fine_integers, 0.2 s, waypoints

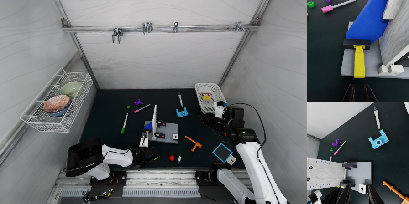R 260 -237 255, 70 42 -57, -3 -79 -61, 23. L 202 96 49, 82 -8 -56, -10 -100 0, 16. Camera -134 37 862, 65 1 -76, 0 -100 -1
25999,-23707,25462,-23334,3630,-9479,2260,20206,9572,4866,27300,-1282,14502,1570

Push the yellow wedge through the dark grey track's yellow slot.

25997,-23721,25470,-23341,3619,-9480,2282,20093,9576,4469,27259,-1136,14618,842
